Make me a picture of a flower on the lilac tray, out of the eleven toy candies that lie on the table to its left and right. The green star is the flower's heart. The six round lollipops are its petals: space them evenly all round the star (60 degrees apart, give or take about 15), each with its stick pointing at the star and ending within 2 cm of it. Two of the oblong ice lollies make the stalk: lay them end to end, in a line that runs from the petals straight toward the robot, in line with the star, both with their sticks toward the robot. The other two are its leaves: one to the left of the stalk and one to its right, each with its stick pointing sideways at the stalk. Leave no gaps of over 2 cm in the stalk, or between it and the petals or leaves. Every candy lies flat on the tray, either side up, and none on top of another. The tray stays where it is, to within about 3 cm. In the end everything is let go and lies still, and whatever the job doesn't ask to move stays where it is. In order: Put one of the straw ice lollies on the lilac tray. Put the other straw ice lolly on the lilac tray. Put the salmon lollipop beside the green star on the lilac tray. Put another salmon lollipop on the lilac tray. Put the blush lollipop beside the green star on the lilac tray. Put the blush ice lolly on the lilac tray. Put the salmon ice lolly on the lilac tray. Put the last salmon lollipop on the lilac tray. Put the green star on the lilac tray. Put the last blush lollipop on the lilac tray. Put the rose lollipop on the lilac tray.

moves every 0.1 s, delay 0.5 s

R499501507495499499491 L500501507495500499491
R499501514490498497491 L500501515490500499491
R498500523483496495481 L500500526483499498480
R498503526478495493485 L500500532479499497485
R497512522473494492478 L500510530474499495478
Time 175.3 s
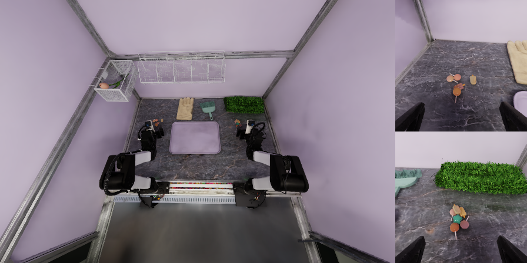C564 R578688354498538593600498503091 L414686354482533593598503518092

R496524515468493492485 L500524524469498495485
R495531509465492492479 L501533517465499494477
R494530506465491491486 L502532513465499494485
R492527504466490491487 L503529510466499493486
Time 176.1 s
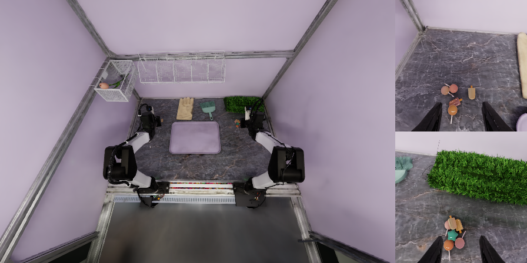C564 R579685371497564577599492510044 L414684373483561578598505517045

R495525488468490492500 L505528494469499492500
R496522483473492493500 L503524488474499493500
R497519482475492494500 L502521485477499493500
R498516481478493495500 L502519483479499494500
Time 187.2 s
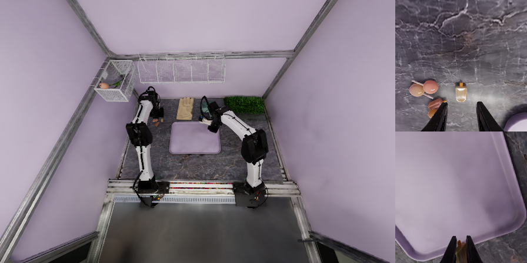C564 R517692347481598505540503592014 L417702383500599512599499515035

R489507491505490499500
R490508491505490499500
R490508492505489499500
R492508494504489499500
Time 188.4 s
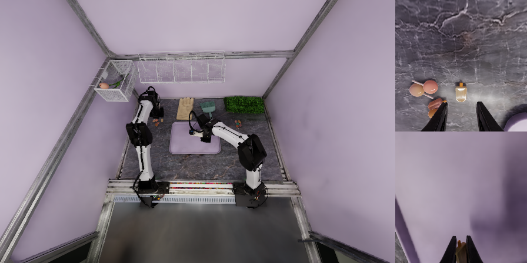C564 R505700334481598507513495599014 L417702383500599512599499515035

R500510496500496497500
R500510495500497497500
R500510495500497497500
R500510496499497498500
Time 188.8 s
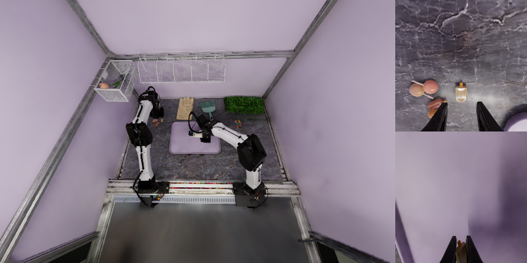C564 R504700334480598508506493600014 L417702383500599512599499515035

R500507498
R501506500
R501506499
R501504500
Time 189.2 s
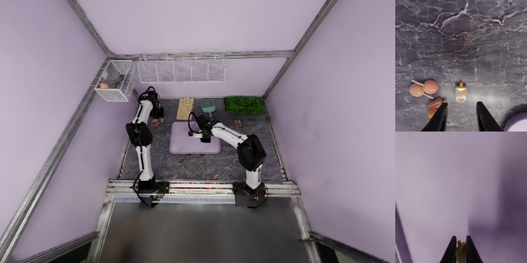C564 R503700334481598509504492600014 L417702383500599512599499515035

R501502500
hold
hold
hold
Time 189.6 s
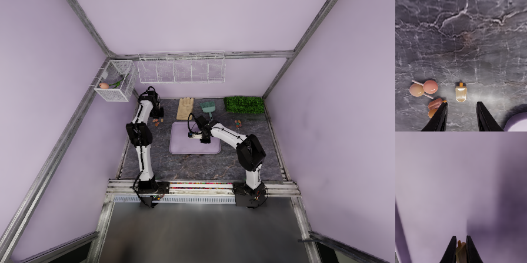C564 R503702333481598508502492600014 L417702383500599512599499515035

L503506500499501500500
L507511500
R501506500499502499500 L506516498497501500500
R501512499498503498500 L504521497496501500500
R501515499497504498500 L504522498496501500500
R501514499497504498500 L505526498495501500500
R501511499498504499500 L505529497494501500500
R500508499498503499500 L505530496494501500500
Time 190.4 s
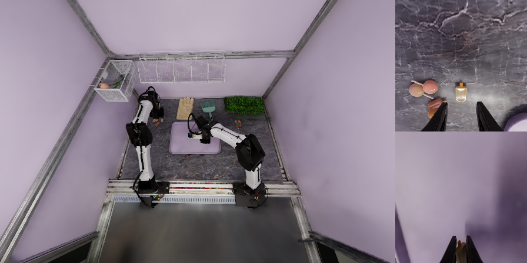C564 R503702333482598507501493600014 L417702383500599511599499515035

R500507499499503499500 L504527497495501500500
R501507499498502499500 L504522498496500500500
R501506499 L504523498496500500500
R501506499499502499500 L504525497495501500500
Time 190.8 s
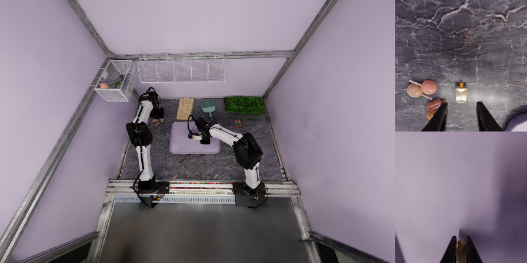C564 R504707332484599504503496600014 L417704382500600510599499515035

R501507499 L504526497495500499500
R501509498498502498500 L504525497495500500500
R502511498498502498500 L504523497496501500500
R502513498497502498500 L503522498496501500500
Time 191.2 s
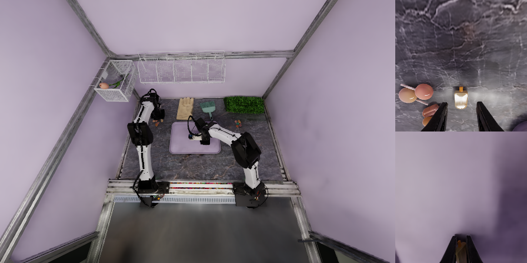C564 R504709332485599503503497600014 L417707381500600507599499515035

R502513497497502498500 L504520498496500500500
R502512498497502498500 L504520498496500500500
R502512498497502498500 L504517499
R502513497497502498500 L504517500
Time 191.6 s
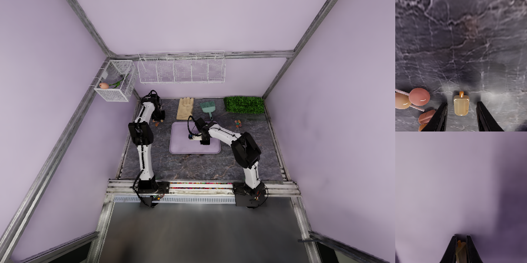C564 R504709332485599503503497600014 L417710381500600505599499515035

R502512497497502498500 L504517500
R502512498497502498500 L504517500
R502512497497502498500 L503517499
R502512497497502498500 L503517498
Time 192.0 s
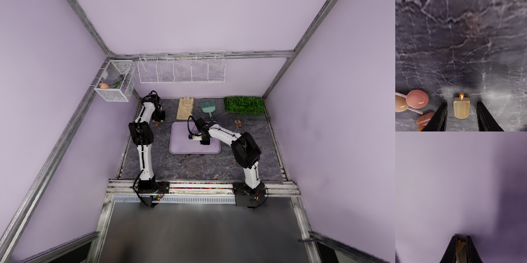C564 R504709332486599503503497600014 L417711381500600504599500515035

R502512497497502498500 L503517498
R501506499499502499500 L503517498498500499484
R499500500500502500500 L503517498498500499484
R499500500500502500518 L502517497497500499482
R500501500500502500518 L503516496497500499489
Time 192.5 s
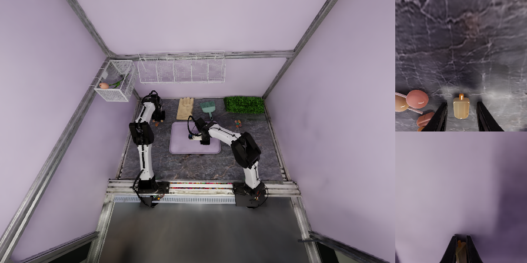C564 R504709332486599503503497600014 L418711381499600504599500515035

R500501499499502500510 L503516495496500499494
R501501498 L502516495496500499495
R501501498 L502516495496500499495
R501501498 L502516495496500499504
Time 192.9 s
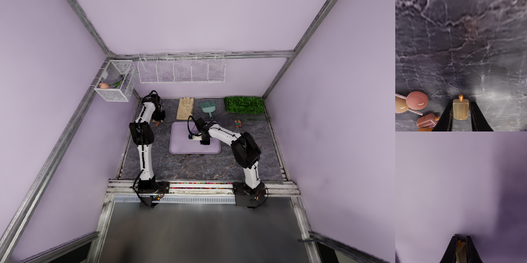C564 R504709332486599503503497600018 L418711381499600505599500515018

R498485501502502502500 L502492501502500499500
R495470504506501505500 L502468506507500500500
R501457502505505505500 L505454500507505500500
R507444499504510505500 L508441494507510500500
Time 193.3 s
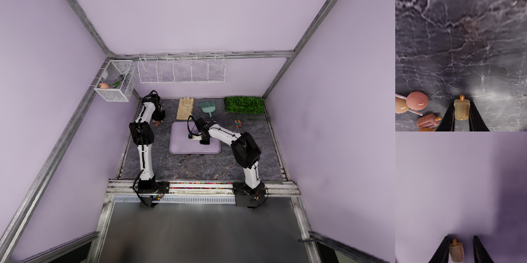C564 R504709333485599504504496600031 L418711381499600505599500515015

R516446504502517504508 L518439491507516501500
R522456511501522503508 L527444488506520500500
R527469520499525501500 L536459485504523500500
R529477525499527501500 L540472484502524500500
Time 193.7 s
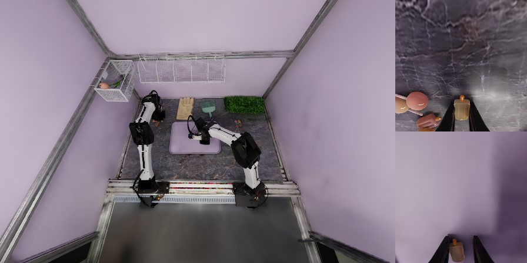C564 R504709333485599505505496600031 L418710381499600505599500515015

R528478527500527501500 L539479483501523500500
R527482526500527500500 L538478486503523499500
R527484525499527500500 L537475486504523499500
R528488525499527500500 L536472487506523498500
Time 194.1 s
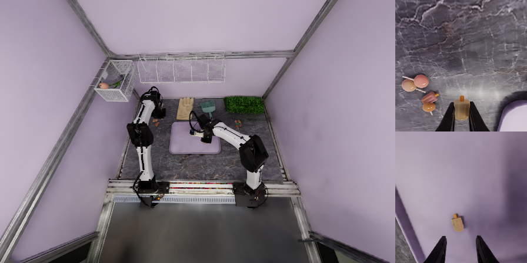C564 R508698333483598507520497598039 L423699380499600510600500502015

R530492523498527499500 L537472487507523498500
R530495523498527499500 L537473486507523498500
R530494522498527499500 L536475485506522497500
R531493522498527499500 L536476483506522497500
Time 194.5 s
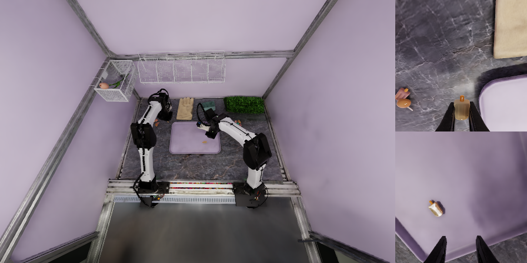C564 R517694341486599508546499589039 L436700373500600504598501479015

R532492521499527499500 L534477481506522497500
R533493520499527499500 L534477480506523497500
R533493518499527498500 L533476479506523496500
R533493518499527498500 L533476479506523496500
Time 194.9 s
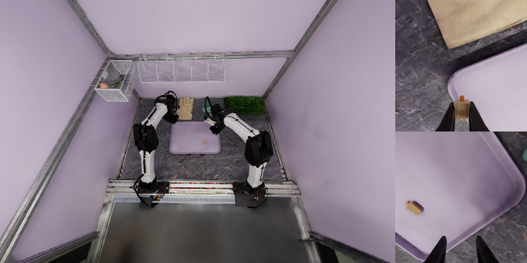C564 R526694347488599508568502573039 L447699367501600504591500458015

R534493517499527498500 L531477477505523496500
R535494516499527498500 L531478476505523496500
R536495516499528498500 L530481474505523496500
R536497516499528498500 L529483472505522496500
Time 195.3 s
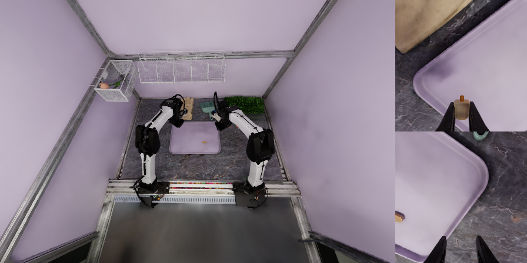C564 R537694353491599508586504551039 L458698360502600503580500440015

R536499516499527498500 L528485473505522495500
R537501516499527498500 L528486474505522495500
R537504516499527498500 L527489476505523495500
R536505515499526498500 L526492477504522494500
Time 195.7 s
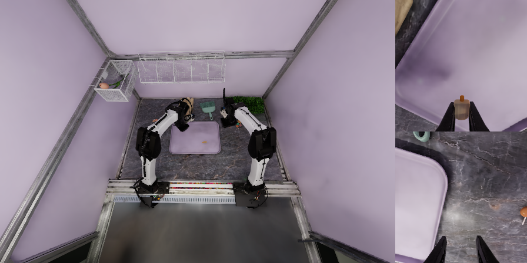C564 R547694357493600507596505526039 L468698352504600503565500424015

R526502511500519498500 L519490484504517494500
R522502510501518497500 L516490489504516494500
R519501510501518497500 L514489492505515494500
R518501511501517497500 L514489492505515495500
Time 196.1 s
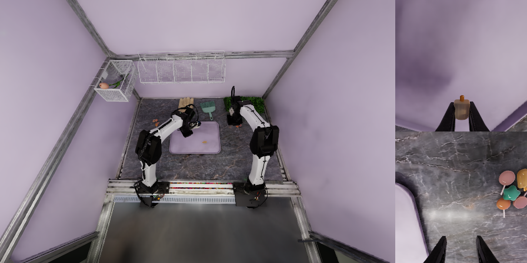C564 R558696361495600505600505498039 L476699342504600501547499412015

R516502511502518498500 L514489492505516495500
R517502510502518498500 L512488495505515495500
R515501509502517498500 L510488497504514495500
R511500509502513498500 L507487499504512495500
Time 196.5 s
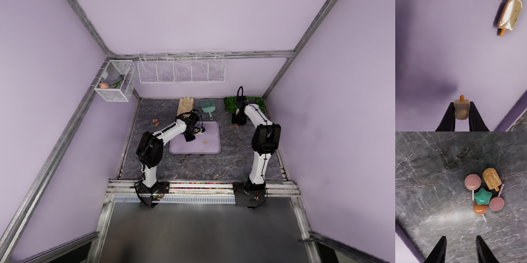C564 R566699363497600503597504477039 L481703336505600500531498405015

R509501510502512498500 L507488500504512495500
R508500511503511498500 L507491499503512495500
R508500512504512498500 L507493499503513496500
R508500511504511498500 L507493499503512496500
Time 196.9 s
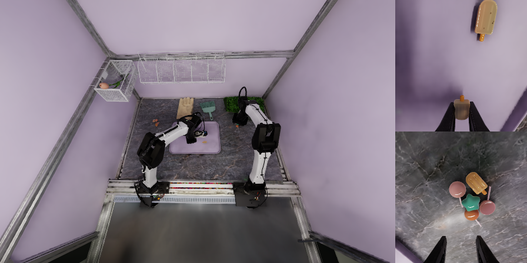C564 R570702364497600502592503461039 L484705333505600500518499402015

R507498510504508497500 L506492498502509496500
R507497509503505497500 L504492497501507496500
R507497508503502497500 L504492497501505497500
R506497507503501497500 L503492497500503497500
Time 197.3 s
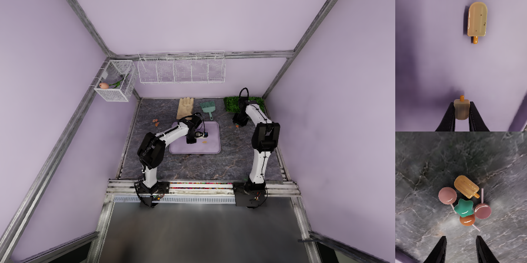C564 R571704365497600500587502450039 L485706333506600502509501400015

R506495508503501497500 L503491497500503497500
R506495507503501497500 L503491497500502497500
R506495507503501498500 L502492498501501497500
R504496505 L501492499
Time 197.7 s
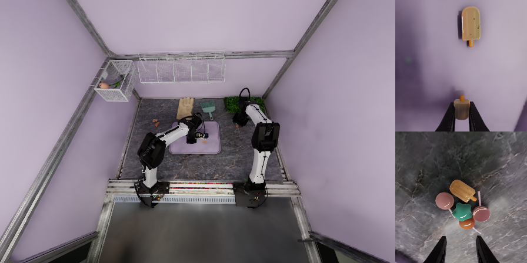C564 R571705365497600501583503444039 L486706334507600503502502400015

R503497503 L501493501
R501498502 L502495502
L501499502
hold
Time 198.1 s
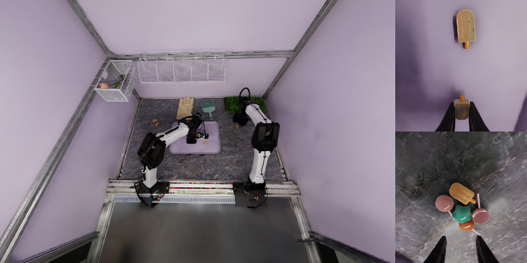C564 R572705366499600502583502444039 L486706333508600502500502400015

hold
hold
L502501501
L504502501
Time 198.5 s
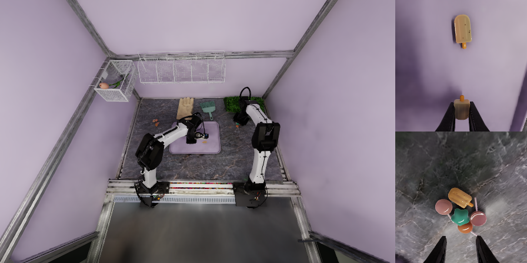C564 R573704367500600503582502443039 L486704333510599502499503400015

L506504501
L507506501
R501504499498496500500 L507508502
R503510498497492500500 L507511502
R504514497496489500500 L506515502
R505519495495486500500 L505518501
R504520495495489500500 L503521500497498502500
R502518495495492500500 L500522498496498503500
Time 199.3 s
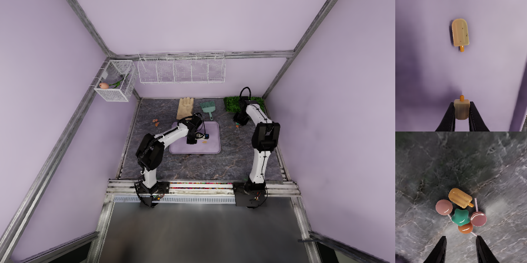C564 R573704367500600503582502443039 L488704332511599503498503400015

R500516495495495500500 L499522497495498504500
R500515495496496500500 L498520497496499503500
R500514495496497500500 L499518498496499503500
R500513496497497500500 L499517498497499503500
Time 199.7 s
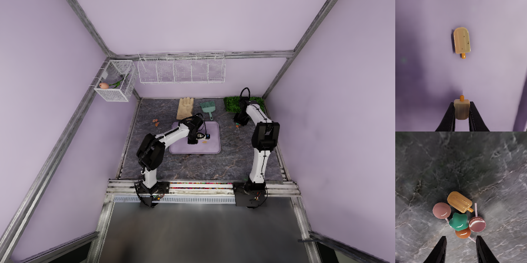C564 R574706367500600502586501450039 L489705333512599504498504400015

R500514495496497500500 L498518497496499503500
R499515494496498500500 L498518497496499503500
R500516493495498500500 L498518497496499503500
R500518493495498500500 L498518497496499503500
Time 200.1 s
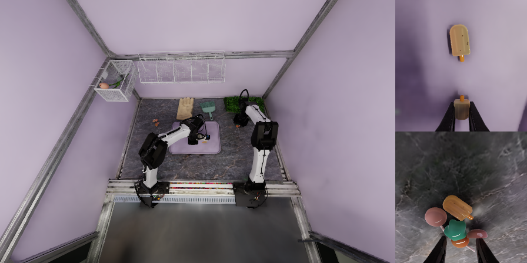C564 R574709366500600499588499453039 L489708332510599502498502400015

R500518492495498500500 L498516497497499503500
R499517493495498500500 L498516497497499503500
R500518492495498500500 L498516497497499503500
R500517492494498500500 L498516497496499503500
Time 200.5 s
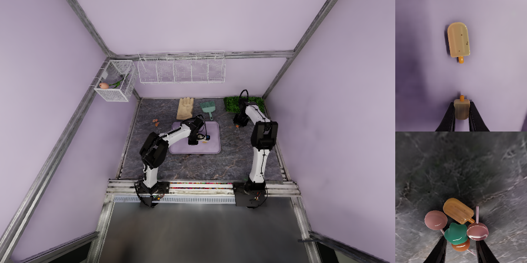C564 R574710367500600499588499453039 L489709332509600501498501400015

R499518492494498500500 L498516497496499503500
R499518492495498500500 L498516497496499503500
R500517492495498500500 L497516496497499503500
R500517491495498500500 L497516496497499503500
R500517491495498500487 L499508498498499501500
R499517491495498500487 L500500500500499500500
R499517491495498500482 L500500500500499500514
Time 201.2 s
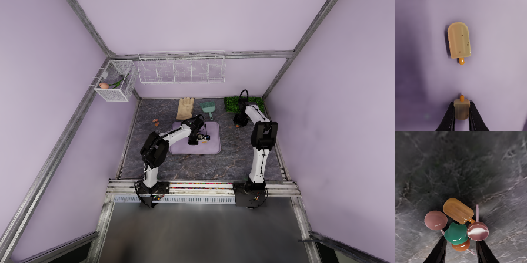C564 R574710367500600499588499453039 L489710332509600501498501400015

R499517490494498500488 L500500500500499500511
R500515490494499500493 L500500500500499500507
R499515490495499500495
R499515491495499500495
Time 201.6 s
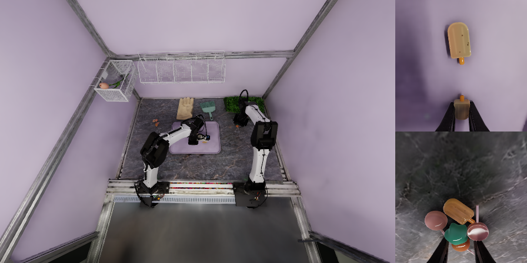C564 R574710367500600499589499454030 L489710332509600500498501400015

R499515491495499500495
R499491497501499501505 L502486502503499498500
R499467504507499501500 L504472505506499495500
R496454498507502501500 L498459501506495495500
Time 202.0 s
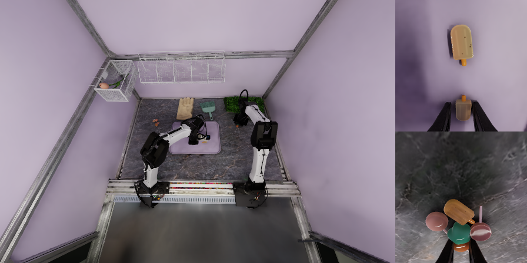C564 R574710367500600499589499454020 L490710333510600501498501400026

R494440493507504501500 L492448497504490496500
R485440493507507501500 L482457501501485498513
R477448494505509501500 L474471507498482500513
R469463497504510502500 L469484518497480501508
